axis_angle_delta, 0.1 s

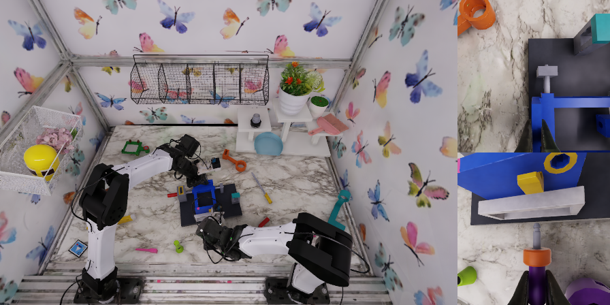R 174 -21 38, 45 34 -83, 18 -94 -29, 16. L 376 16 83, 9 -49 -87, -98 -19 1, 9. Camera -125 -75 881, 63 -1 -77, 0 -100 1

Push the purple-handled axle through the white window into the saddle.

right position: 0.4 0.6 -0.1; rotation: 0.16 -0.58 0.80 0.7; gripper: 0.0
left position: 0.0 -0.1 0.2; rotation: -0.57 -0.30 -0.77 0.5; gripper: 0.0
